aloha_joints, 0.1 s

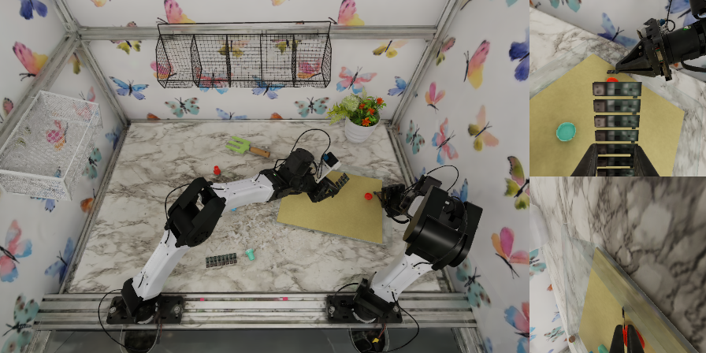R joints -33 101 43 2 -32 53, 360 -433 35, 70 18 -69, -67 -15 -73, 4. L joints -52 137 106 0 25 -4, 337 -245 113, 14 -87 -47, -92 -29 26, 31. Camera -142 -29 878, 57 0 -82, 0 -100 0
[-0.907, 2.393, 1.843, 0.008, 0.444, -0.064, 0.33, -0.581, 1.765, 0.759, 0.040, -0.564, 0.929, 0.04]

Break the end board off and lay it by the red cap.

[-0.907, 2.393, 1.843, 0.008, 0.444, -0.064, 0.22, -0.601, 1.721, 0.737, 0.011, -0.579, 0.898, 0.16]
